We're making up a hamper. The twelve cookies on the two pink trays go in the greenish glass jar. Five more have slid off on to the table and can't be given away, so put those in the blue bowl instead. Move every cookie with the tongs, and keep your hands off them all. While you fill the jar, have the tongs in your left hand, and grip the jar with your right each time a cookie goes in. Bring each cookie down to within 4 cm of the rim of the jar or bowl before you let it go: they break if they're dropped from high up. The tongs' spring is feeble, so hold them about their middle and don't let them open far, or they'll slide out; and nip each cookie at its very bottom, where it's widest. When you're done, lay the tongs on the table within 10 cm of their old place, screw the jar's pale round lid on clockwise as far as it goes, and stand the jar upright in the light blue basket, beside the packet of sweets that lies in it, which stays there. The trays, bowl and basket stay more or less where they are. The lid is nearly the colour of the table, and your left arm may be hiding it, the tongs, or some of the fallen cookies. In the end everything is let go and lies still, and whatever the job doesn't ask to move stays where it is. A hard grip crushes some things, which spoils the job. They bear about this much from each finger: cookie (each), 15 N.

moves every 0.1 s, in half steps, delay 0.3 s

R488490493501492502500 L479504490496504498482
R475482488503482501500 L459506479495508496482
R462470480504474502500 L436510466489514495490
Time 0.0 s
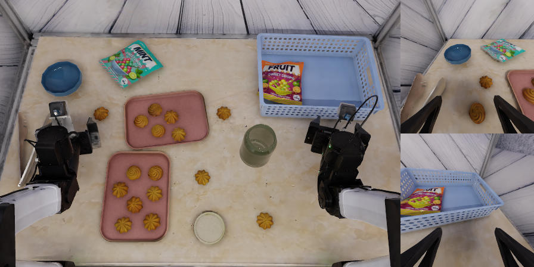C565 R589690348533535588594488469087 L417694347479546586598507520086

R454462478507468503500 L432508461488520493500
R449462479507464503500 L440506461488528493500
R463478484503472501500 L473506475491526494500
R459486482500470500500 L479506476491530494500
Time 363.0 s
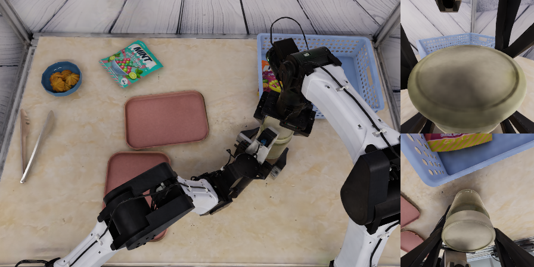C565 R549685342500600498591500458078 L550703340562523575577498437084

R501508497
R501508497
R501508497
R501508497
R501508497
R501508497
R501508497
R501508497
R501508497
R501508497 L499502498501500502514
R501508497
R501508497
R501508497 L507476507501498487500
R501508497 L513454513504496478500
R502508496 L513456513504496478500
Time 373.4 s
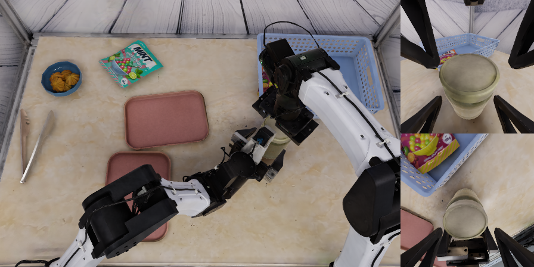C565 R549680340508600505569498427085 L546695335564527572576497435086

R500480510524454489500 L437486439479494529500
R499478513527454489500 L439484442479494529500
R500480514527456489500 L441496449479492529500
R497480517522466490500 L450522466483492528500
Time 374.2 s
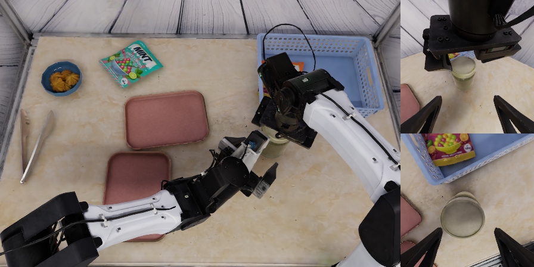C565 R549680338512597520587499451085 L535679320562542566574495433086

R493478522538456491500 L478522493497492514500
R493486512542450491500 L482524498499492513500
R491482516545446491500 L483522500499492513500
R489478520549446493500 L483522500499494513500
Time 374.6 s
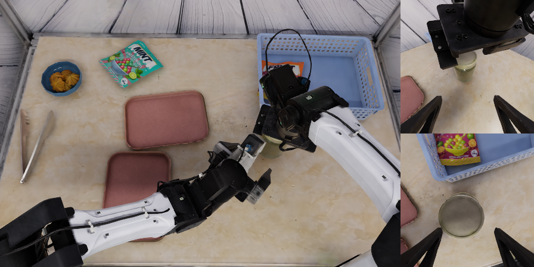C565 R550681335511595530593500465085 L532681317559549564575496434086

R487476523549446493500 L486518500500494510500
R484474526548448496500 L490512500500496507500
R483472528546452500500 L494508499
R480468531540460502500 L497506499
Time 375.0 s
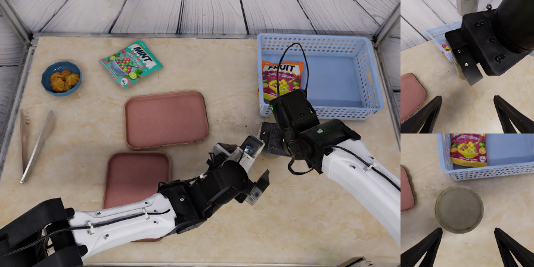C565 R551683331506590542598501482085 L531682317557551565576498435086

R480468531536466502500
R481466532528476502500
R485468527523482501500
R488470525518486502500
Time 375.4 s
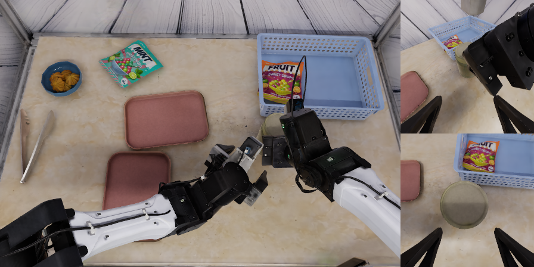C565 R551684329497583556600502504085 L529683317554552566577500437086

R490472521516488501500
R492474520514490500500
R492478517513492501500
R493484512510496500500
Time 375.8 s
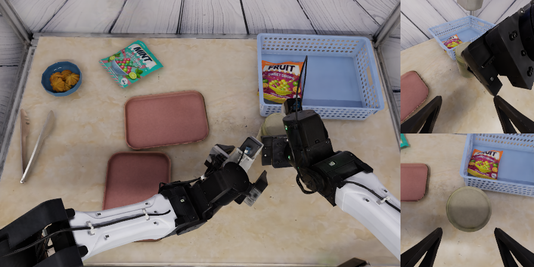C565 R550683331493580560600502509085 L529683317554552566577500437086

R497492507
hold
hold
hold
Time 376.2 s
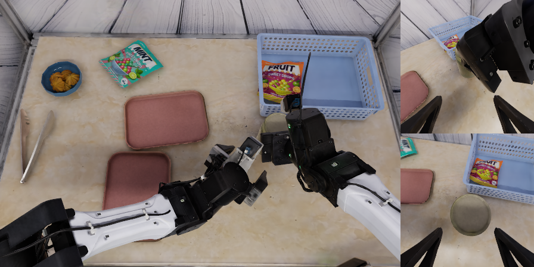C565 R549681333490576564599502513085 L529683317554552566577500437086

hold
R502518503
R503532508
R501540519
R499538527
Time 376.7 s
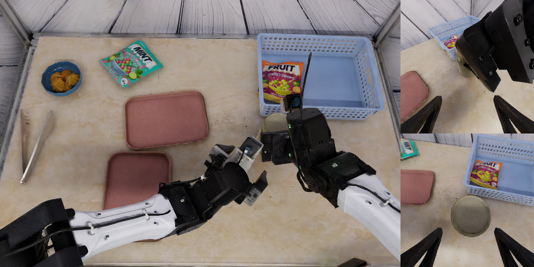C565 R549680333490575565599502513085 L529683317554552566577500437086

R496528527
R494518526
R494510526
R494510526
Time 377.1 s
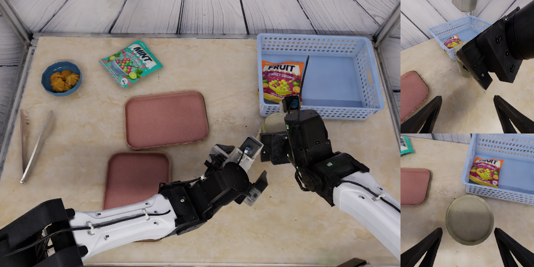C565 R549685335491576565599501512085 L529683317554552566577500437086

R494506523
R492498527
R490492531
R489492534
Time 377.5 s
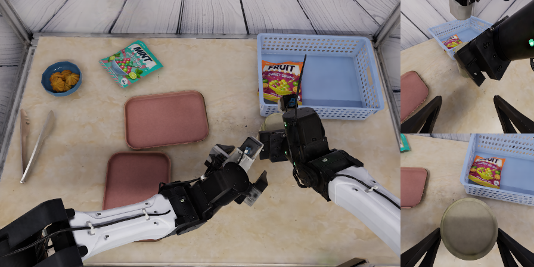C565 R549688337491576564599501512085 L529683317554552566577500436086

R490492528
R492494520
R494494516
R494494516
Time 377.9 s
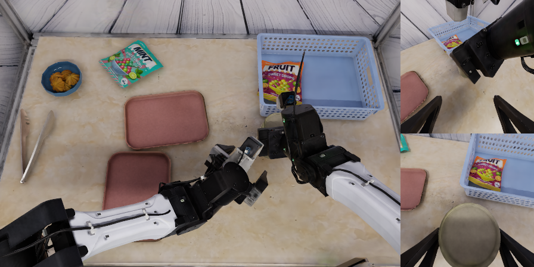C565 R549688339491576564599501512085 L530683317554552566577500436086

R496494515
R495494513
R495496511
R497498507
hold
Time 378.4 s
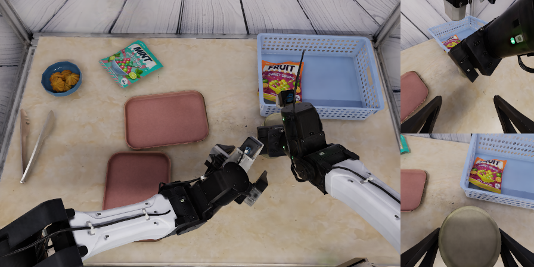C565 R548688341491576564599501513085 L530683317554552566577500436086

hold
hold
hold
R500500500500500500492
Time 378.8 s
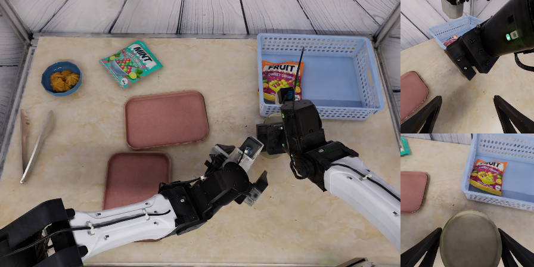C565 R548688342490576565599502513085 L530683317554552566577500436086

R500500500500500500492
R497500499500498500484
R497500499498498501484
R497500499498500501484
R497500499498500501492
R499500498498500501492
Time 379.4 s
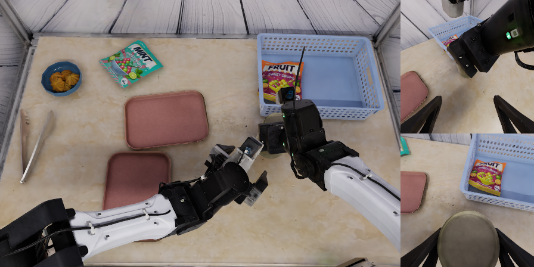C565 R548688342491576565599501513078 L530683317554552566577500436086

R499474498498500501492
R499448498
R504410502
R508372512506502501490
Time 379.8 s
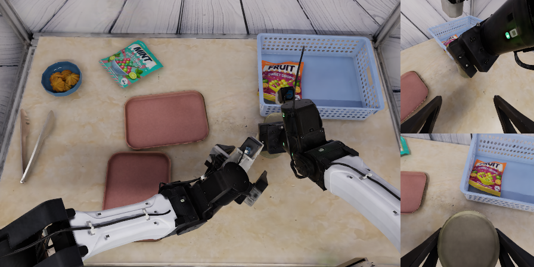C565 R548688342491576564599501513077 L530683317554552566577500436086

R519346528511506502490
R533336538517508503490
R553350546516510501490
R568372550512510499490
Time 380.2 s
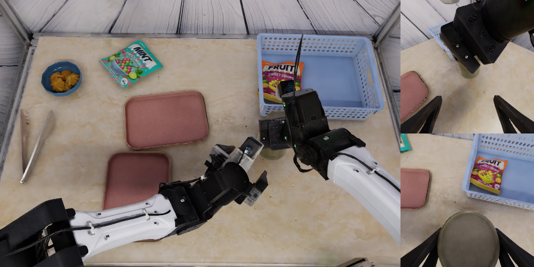C565 R548680342491581558599501514077 L530683317554552566577500436086

R571408554506510498490
R566436557505508497490
R555454549503506498490
R554460550506506498490
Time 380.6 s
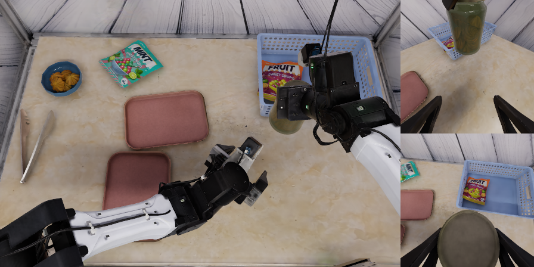C565 R556659350493577563600503507077 L530683317554552566577500436086

R557454558509506499490
R556450561513506498490
R560454566516508499490
R562462566516508499490
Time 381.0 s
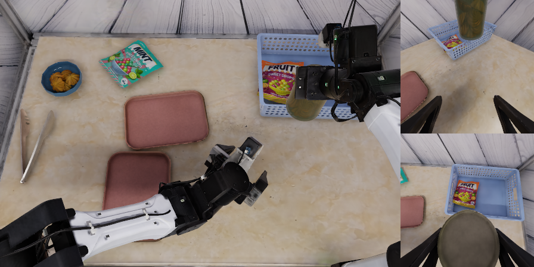C565 R566657358497580560600502502077 L530683317554552566577500436086

R558466564515508497490
R561472568515508497490
R561476568515508497490
R558476564516506499490
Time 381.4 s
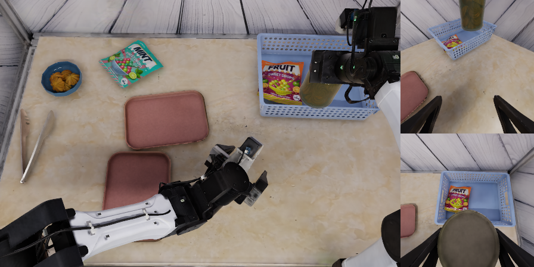C565 R576656367501580559600502496077 L530683317554552566577500436086

R558482564518506498490
R558488567517506496490
R553486568519506496490
R549496568521506495490
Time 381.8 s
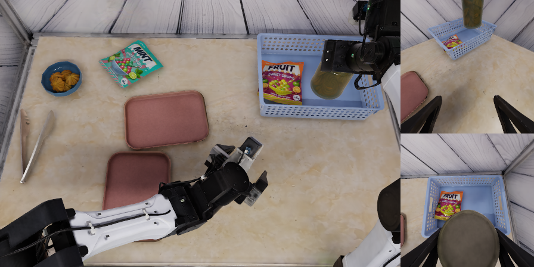C565 R585660376504581558600502490077 L530683317554552566577500436086

R545506562522506497490
R538504556524504496490
R527512547524502496490
R518524536521500495490
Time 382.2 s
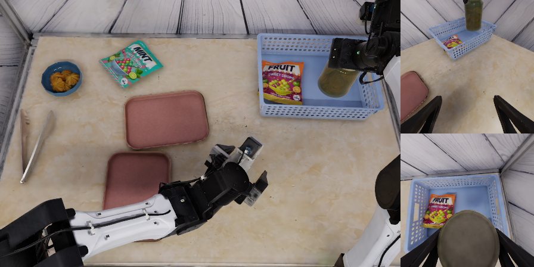C565 R593668382506583556599502486077 L530683317554552566577500436086

R509532528519500496490
R506530527519500496490
R508506529521500495490
R508496533523500494490
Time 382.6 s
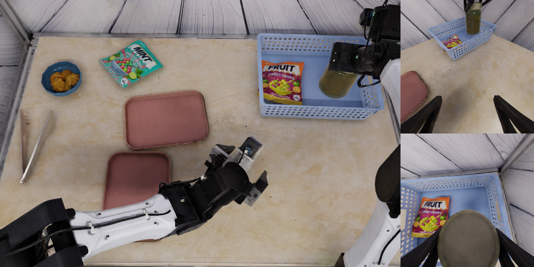C565 R596676385507582557599502484077 L530683317554552566577500436086

R508488533524500496490
R509492530523500494490
R508490526519500496490
R507490524517500496490
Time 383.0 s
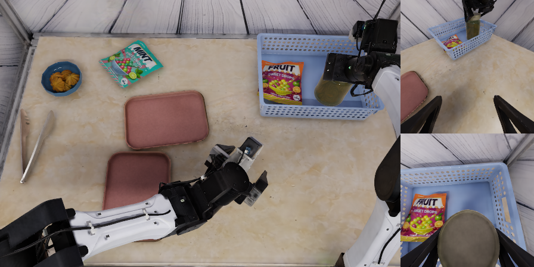C565 R596684385507582557599502485077 L530683317554552566577500436086

R507492522517500496490
R508498519515500497490
R506498515512500497490
R505502511511500498490
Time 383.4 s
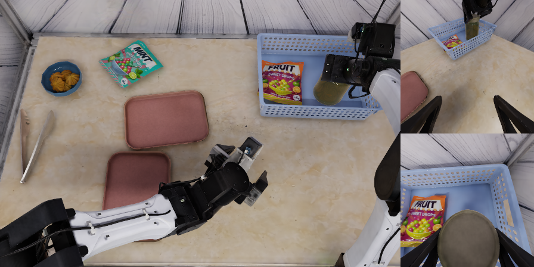C565 R596686386507580559599502485077 L530683317554552566577500436086

R506508508508500497490
R506510508508500497490
R506510505
R505510504
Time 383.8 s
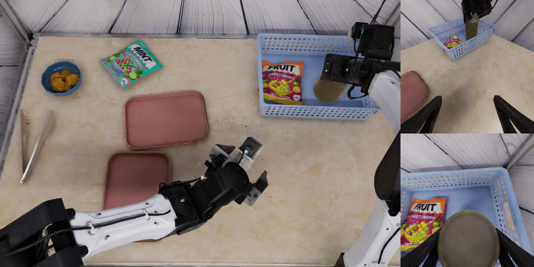C565 R596686388508578562599502485077 L530683317554552566577500436086

R504510502
R506510501
R504510499
R503508498
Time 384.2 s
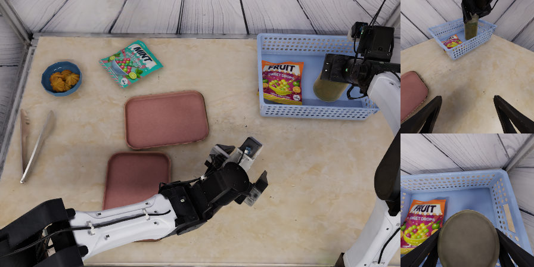C565 R596687388508577563599502485077 L530683317554552566577500436086

R504508495
R503510493
R503508493
R503508493
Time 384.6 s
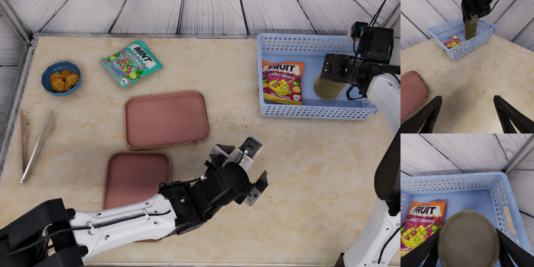C565 R596687389508575565599502485077 L530683317554552566577500436086

R503508493
R503508493
R503508493
R501508494496500501514
R501508494496500501509
R501508494496500501507
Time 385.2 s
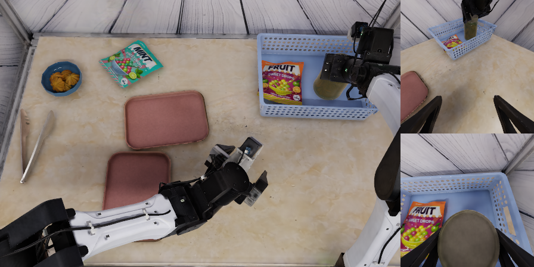C565 R597687389508575565599502485077 L530683317554552566577500436086

hold
hold
hold
R497488488
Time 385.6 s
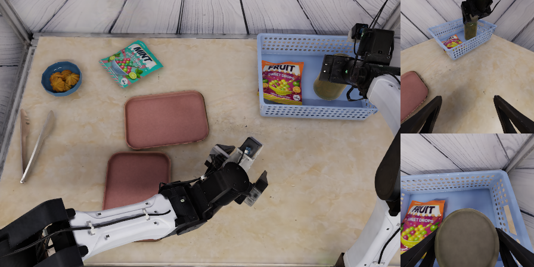C565 R597688389508576565599502485085 L530683317554552566577500436086

R496474481
R494458470
R495442460
R493406447
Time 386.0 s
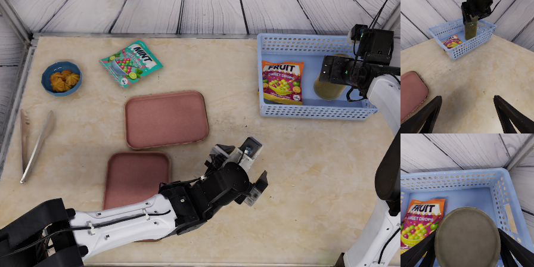C565 R597688388507577564599502486085 L530683317554552566577500436086

R492370445511500498500
R493358444512502497500
R493366444511502498500
R494398453508500497500
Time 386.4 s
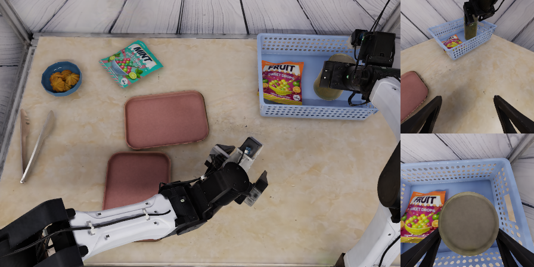C565 R596688383507580560599502486085 L530683317554552566577500436086

R494424463
R495444479
R498452489506500498500
R498452497511500498500
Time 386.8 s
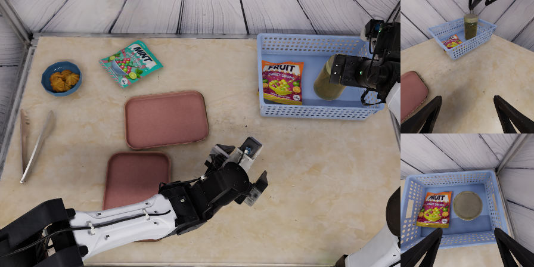C565 R595670374507578562599502485085 L530683317554552566577500436086

R499448503512500497500
R501446504515500497500
R501444504515500497500
R499448506513500498500
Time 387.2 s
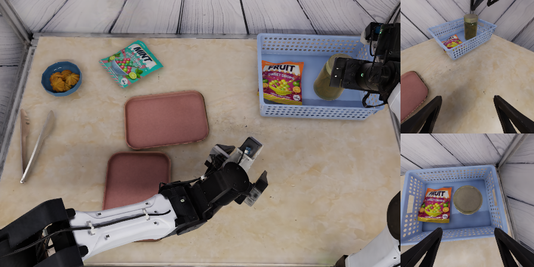C565 R594671372507580559599502485085 L530683317554552566577500436086

R500458507511500498500
R499478506506500498500
hold
R497510499
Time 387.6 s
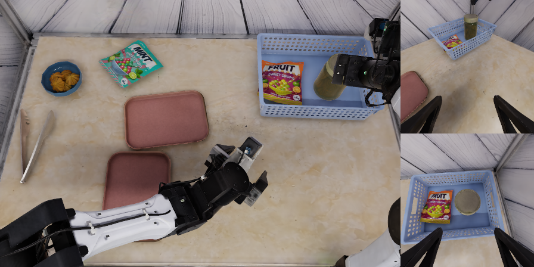C565 R595665372508577563599502485085 L530683317554552566577500436086

R497510499
R500510500
R500510500
R500510500
R499510498
R499510498
R500510500
R500508500
R500506500
R498506501
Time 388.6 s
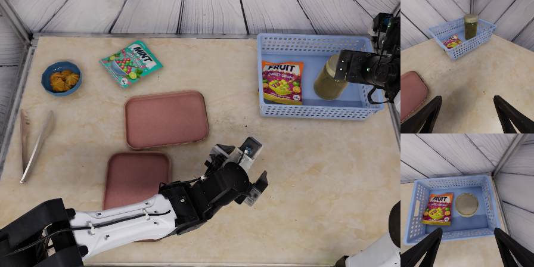C565 R595663372508576565599502485085 L530683317554552566577500436086

R498504501
hold
hold
hold
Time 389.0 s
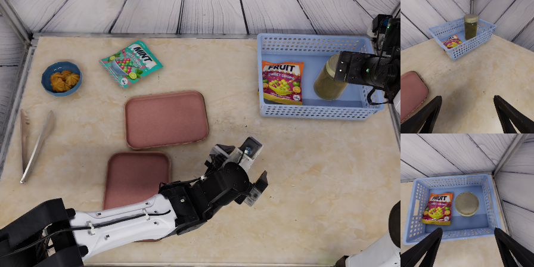C565 R595664372508576564599502485085 L530683317554552566577500436086

hold
hold
hold
hold
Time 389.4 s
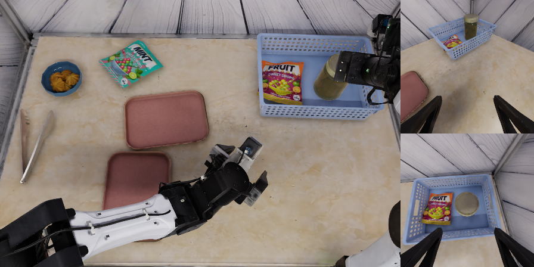C565 R595664372508576564599502485085 L530683317554552566577500436086

hold
hold
hold
hold
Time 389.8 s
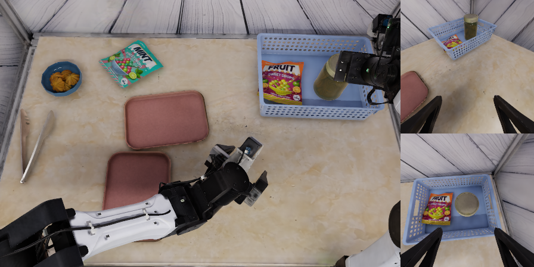C565 R595664372508576564599502485085 L530683317554552566577500436086

hold
hold
hold
hold
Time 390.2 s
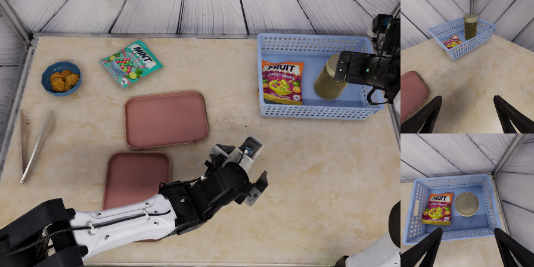C565 R595664372508576564599502485085 L530683317554552566577500436086

done
